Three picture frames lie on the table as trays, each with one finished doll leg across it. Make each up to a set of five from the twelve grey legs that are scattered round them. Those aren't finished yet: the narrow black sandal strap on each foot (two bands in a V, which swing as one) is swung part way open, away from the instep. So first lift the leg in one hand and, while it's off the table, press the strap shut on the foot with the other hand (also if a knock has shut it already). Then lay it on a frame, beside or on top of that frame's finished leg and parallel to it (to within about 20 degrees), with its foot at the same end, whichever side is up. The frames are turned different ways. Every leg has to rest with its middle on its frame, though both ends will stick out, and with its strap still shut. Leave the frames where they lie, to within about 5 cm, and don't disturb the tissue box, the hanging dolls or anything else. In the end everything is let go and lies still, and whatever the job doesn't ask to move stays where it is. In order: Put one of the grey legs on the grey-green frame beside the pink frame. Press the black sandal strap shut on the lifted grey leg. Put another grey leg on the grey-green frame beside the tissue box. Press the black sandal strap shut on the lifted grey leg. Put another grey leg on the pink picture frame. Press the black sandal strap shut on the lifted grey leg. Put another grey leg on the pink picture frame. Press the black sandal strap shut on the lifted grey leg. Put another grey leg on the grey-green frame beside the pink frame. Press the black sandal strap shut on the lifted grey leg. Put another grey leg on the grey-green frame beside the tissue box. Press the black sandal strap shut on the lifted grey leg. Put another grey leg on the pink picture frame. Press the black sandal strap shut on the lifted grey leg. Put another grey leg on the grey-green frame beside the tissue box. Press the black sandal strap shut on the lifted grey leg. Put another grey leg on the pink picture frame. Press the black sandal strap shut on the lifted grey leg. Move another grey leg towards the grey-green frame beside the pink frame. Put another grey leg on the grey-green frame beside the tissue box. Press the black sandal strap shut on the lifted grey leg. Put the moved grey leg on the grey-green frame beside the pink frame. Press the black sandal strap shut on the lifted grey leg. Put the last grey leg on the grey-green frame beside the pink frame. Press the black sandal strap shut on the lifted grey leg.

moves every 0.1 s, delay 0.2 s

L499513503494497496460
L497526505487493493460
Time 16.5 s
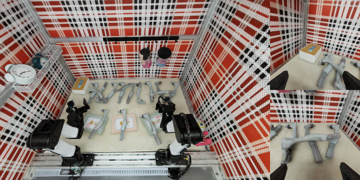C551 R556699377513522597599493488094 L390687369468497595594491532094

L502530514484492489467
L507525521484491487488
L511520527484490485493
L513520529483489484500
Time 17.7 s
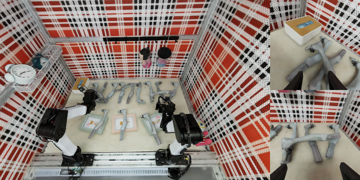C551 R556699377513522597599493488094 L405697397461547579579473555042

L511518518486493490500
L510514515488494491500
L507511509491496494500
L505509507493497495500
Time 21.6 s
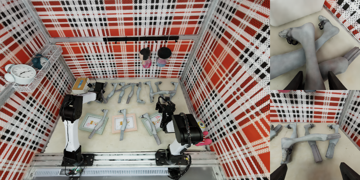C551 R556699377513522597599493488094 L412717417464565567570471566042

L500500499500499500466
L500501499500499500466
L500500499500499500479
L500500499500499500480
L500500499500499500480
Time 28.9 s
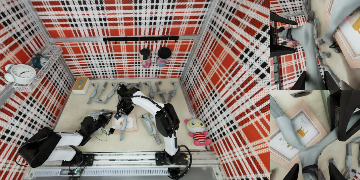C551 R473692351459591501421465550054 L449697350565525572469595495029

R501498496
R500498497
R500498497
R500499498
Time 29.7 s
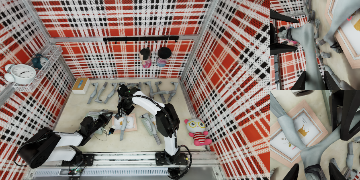C551 R474692351460592500421466550054 L449697350565524572470595495029

R498498501
R499499501
hold
hold
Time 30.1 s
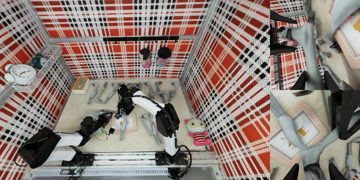C551 R474691351460592500421465550054 L449697350565525572470595494029

hold
R509492493498499498500
R518484487495498496500
R526466500498501498495
R531453517502504502495
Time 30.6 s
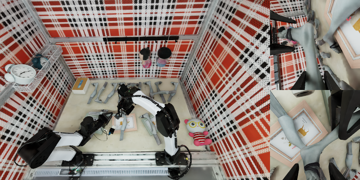C551 R475690350461592499420467549054 L449697350565525572470595494029

R545465536503511503500 L492512499487493495490
R557484546502515501500 L483524497474486490490
R567508546498518499500 L473525495466479483490
R569520545497518498500 L467524493461475479490
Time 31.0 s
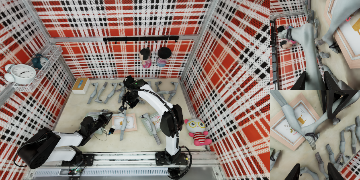C551 R488676360458590508427461556050 L448698350563528573474596486029

R567526543497519498500 L462521493459472476490
R565533541496519498500 L461522492457470474490
R563537544496519499500 L462521492455469472490
R562541548495520499500 L464515492454469471490
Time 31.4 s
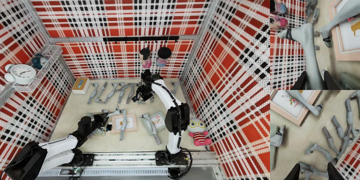C551 R512678375462591517442462572050 L438700348552538577504588453029

R560543552495520499500 L464510493454469469490
R557538556497519499500 L465507492454469468490
R552533558500518500500 L466508493456470468490
R550533556501518500500 L467507495458471468490
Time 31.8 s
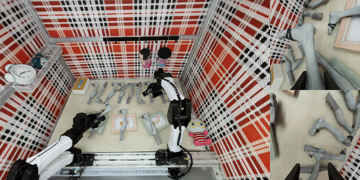C551 R533688390467592522459465584050 L425700348538554575547559434029

R543539548501516500500 L469508500464474470490
R537545543500514500500 L471507506470477472490
R522550531499509499500 L478518505478482477490
R511552525498506499500 L483528503483486481490
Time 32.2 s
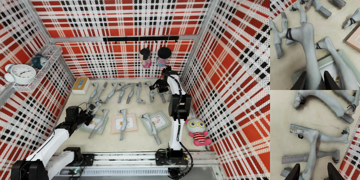C551 R548696405471591530473463589050 L413700350531569566580519443029

R503550516497504499500 L494536497489493487490
R500548512497503499500 L500537495493498491490
R499543507496503499500 L505534494496501494490
R498540503495502499500 L505528496498502496490
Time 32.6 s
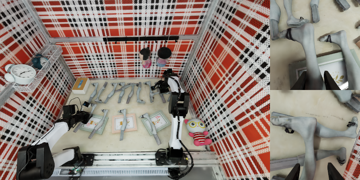C551 R551706411471591531477462590050 L408710350532575559588499453029

R498535500495502499500 L504519498499502497490
R498531498495502499500 L504515497499502497490
R498527497495502499500 L504510498500502497490
R498526497495501499500 L504507497500502498490
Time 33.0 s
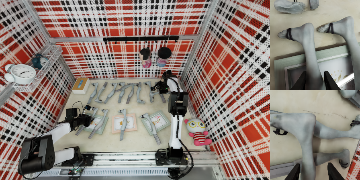C551 R551709412471591531478462590050 L409717348533576556588496453029

R498526496495501498500 L504505497
R498526496495501498500 L504505497499502498490
R499523496495501499500 L504505496498502498490
R500516497496501499500 L504505495498502498490
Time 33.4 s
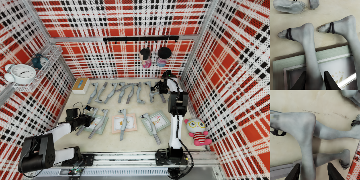C551 R551712412472591530478463590050 L409717349533575557588497453029

R501506499 L503505495498502498490
L503504496
R501497501 L502503498
R500497500 L501502498
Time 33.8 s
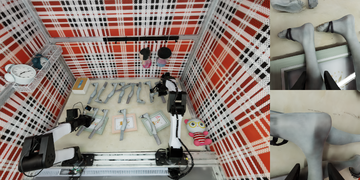C551 R551717411473592527478467592050 L409718348535575556588495453029

R500497500 L500502498
R500497500 L499502498
R500497500 L499502498
R500497500 L499502498
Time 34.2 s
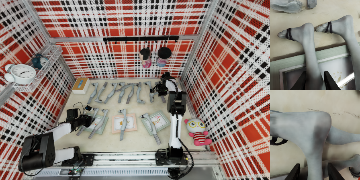C551 R551717411473592527478467592050 L410718348536575556588494452029

R500497500 L500502498
R500497500 L500502498
R500497500 L500502498
R500497501 L500502498
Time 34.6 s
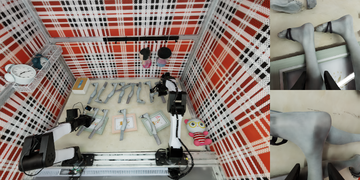C551 R551717411473592527478467592050 L410718348536575556587494452029

R500497501 L500502498
R500497501501500500460 L500502498499499500515
R500497501501500500460 L500502498499499500515
R500497501501500500475 L500501498499499500513
R500498501501500500486
R500498501501500500486 L499498503
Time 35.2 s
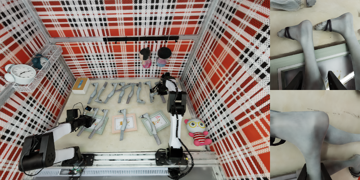C551 R551717411473592527478467592022 L410719347536576555587493452042

R500498500501500500486 L499497503
R500498500 L500496491496501499500
L502494479491502498500
R500491492496500501490 L495467493501501500537
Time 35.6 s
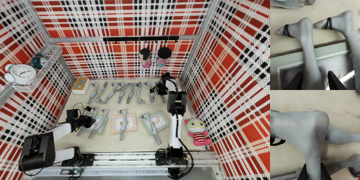C551 R551717411473592527478467592022 L410719346536576554588493452043

R499483483492501501490 L488440511512500502537
R498464489494506503490 L511425529526508503520
R497446499497511504490 L538425536533518504500
R481442494497519507490 L567443526535526502500
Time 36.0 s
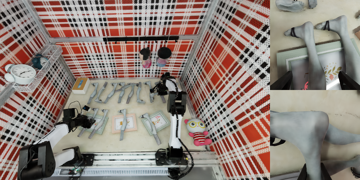C551 R551714409473594523479471593022 L407706348533573561589499454079

R465447482493525510490 L578451522537528501500
R449471459485529514490 L577456522538527500500
R441488448480531516490 L574460523538525500500
R440501444477534517490 L572465526538525500500
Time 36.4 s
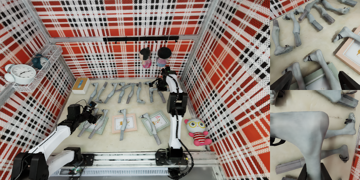C551 R543698407472592527499472596022 L430696353553554565569517430079

R442504449477535517490 L573469525538525500500
R444503454480534516490 L572472526537524500500
R445500456482532515490 L572470527535523499500
R452498463486526514490 L564465531532519497500
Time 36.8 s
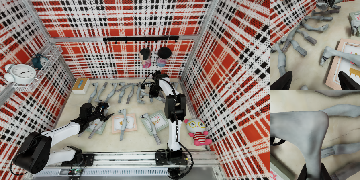C551 R525700387467594512530498595022 L452698358570541558547535419079

R458496469488522512490 L557466530527515496500
R469496480492516510490 L542473523520510496500
R477497486494512508490 L532480517514506496500
R485497494497508506490 L519484510510504497500
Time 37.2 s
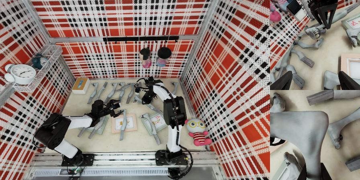C551 R512701374462592506549514586022 L470695367579530553533551421079

R490496499499505505490 L511485508508502497500
R492495502500502504490 L506485507507501497500
R493494502501501504490 L505486506506501498500
R493494501501500504490 L505487506506501498500
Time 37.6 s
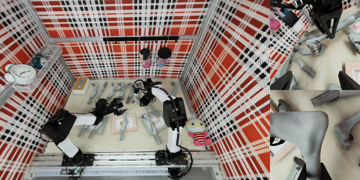C551 R510702372461592506554518582022 L474695368581528552532553422079

R493494501501500504490 L505487506505501498500
R494495501501500503490 L504489504505501498500
R496496501 L503493502503501499500
R498498500 L501497500
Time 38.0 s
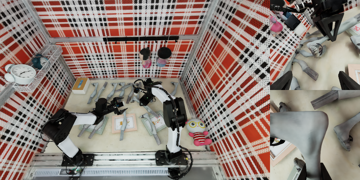C551 R509701372459591506554519582022 L475692370581525553532556424079

hold
hold
hold
hold
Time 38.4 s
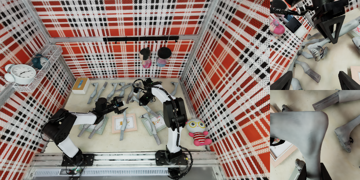C551 R508700372458590507554519582022 L475691370582524553532557424079

hold
L510498504498498505500
L520496507496497511500
L529501512495496511500
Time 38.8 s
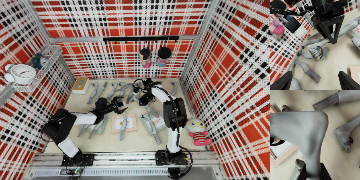C551 R508700372458590507554519582022 L475691370582524552532557424079

L528513515494496511500
L519526515492495509500
L513531514492495507500
L507521509495496504500
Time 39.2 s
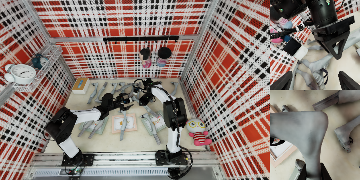C551 R508700372458590507554519582022 L488687374581528551527559424079

L505510507498498502500
L498505504498498501500
L493503504498497501500
L493504502498497502460
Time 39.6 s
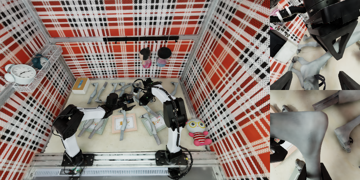C551 R508700372458590507554519582022 L490692376580532551526557423079

L494504501498498502460
L495504500498498502460
L495504499498499502478
R500499502 L495506499498499502486
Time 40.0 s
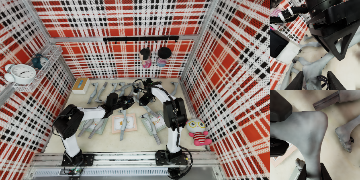C551 R508701371458591506554520582022 L490691376579532552527558423033

R499499503 L495506498497499502492
R499499503 L496506498497499502492
R499499503 L496506498497499502492
R499499503 L496506498498499502527
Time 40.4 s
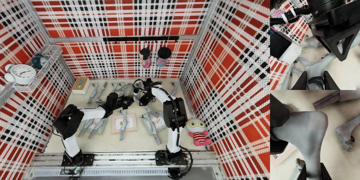C551 R508701371458591506554520582022 L490691376579532552527558423028

R500499503 L496506498498499502527
R500499502 L496505499498499501517
L498497501
L499495502
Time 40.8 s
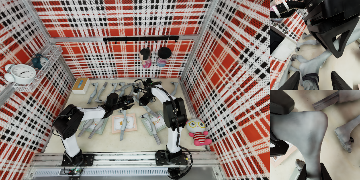C551 R508701372458590507554519582022 L489694375578536551526556421053

L500494501
L500494501
L500494502
L501494502
L501494502
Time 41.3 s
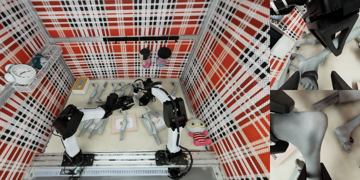C551 R508701372458590507554519582022 L489694375578536551526556421053

L501494502
L501495502
L501496501
L501497501
hold
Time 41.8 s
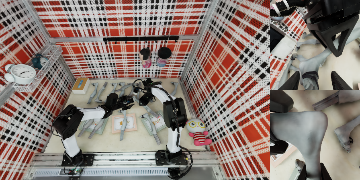C551 R508700372458590507554519582022 L489693375578535552527556422053

hold
hold
L492500492498502501500
L484501483496503502500
L465499476491501502511
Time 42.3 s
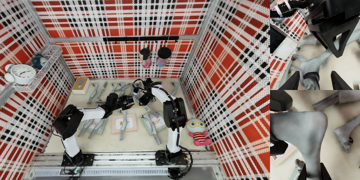C551 R508700372458590507554519582022 L489693376578534552527556422053

L451500472487499502511
R516502499501510491490 L452509502480493502507
R533505498503521482490 L461519533474489501500
R552503479504532473490 L475531555470488501500
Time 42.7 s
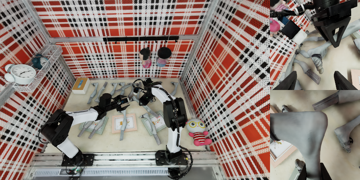C551 R508700372459591508555518582022 L474687372576536554532552421064

R564502462505539467490 L484538559468488501500
R563502457507540466490 L490540551468490501500
R560502462510540466490 L492540545469491501500
R551515470509534471490 L492537540471492500500
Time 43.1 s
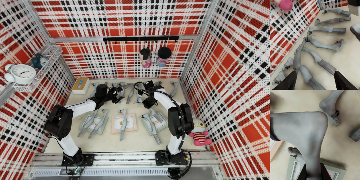C551 R523698362488597520578496562022 L467689393567547557546534418064

R544527474508529476490 L491536538473492500500
R533539481505520482490 L492535533475493500500
R523543489505513487490 L494534530477493500500
R514540497504508492490 L497533526480495500500
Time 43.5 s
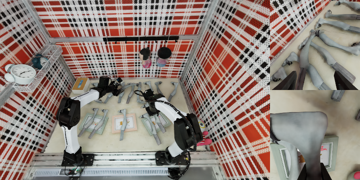C551 R534704351518596524588474540022 L464692410562556555556519419064

R510537500503505494490 L499532524483496500500
R507532501501504495490 L502539523486497500500
R507529498500503495490 L505546522488498500500
R507521498500503495490 L508556515489499500500
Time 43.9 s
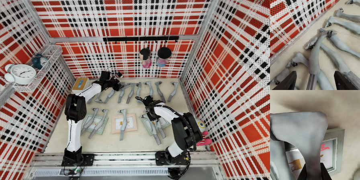C551 R536714349522594524588470536022 L464694422559560554561510422064

R507515497500502495490 L509562508490500501500
R507512497499502495490 L509559501491501501500
R508512496499502495490 L511550502493501501500
R508512495498502495490 L512537502496502501500
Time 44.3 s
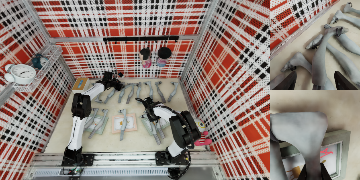C551 R536716350522594525589470535022 L465707426558564551563505422064

R508512495498502495490 L511529503498502501500
R507510495498502495490 L508523501
R505506497499501497490 L507520499
R502502499 L507519498497502501500
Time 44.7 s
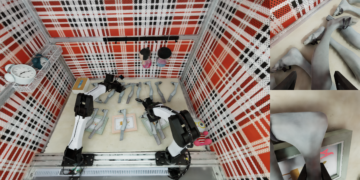C551 R538719349526594523588467534022 L466713428558564550563504423064

L507519498497502501500
L507520497497502501500
L507522496496502501500
L506522495496502501500
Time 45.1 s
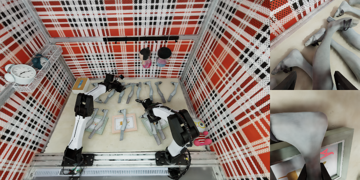C551 R538719348527593523588466534022 L466712429558564551563504423064

L504514496497501501500
L502504497
L500497499
L499496500
